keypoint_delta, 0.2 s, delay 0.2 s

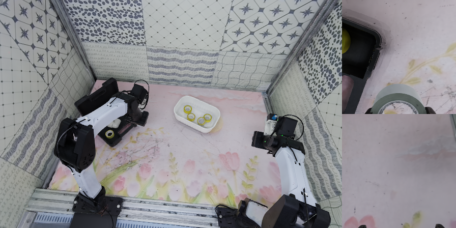R 414 736 377, 13 83 54, 97 0 -23, 55. L -145 779 499, 7 96 27, 95 2 -31, 46. Camera 886, 1 82 57, 100 -1 0

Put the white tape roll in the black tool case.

R500500500496500501504500499 L442501532492498507519500500
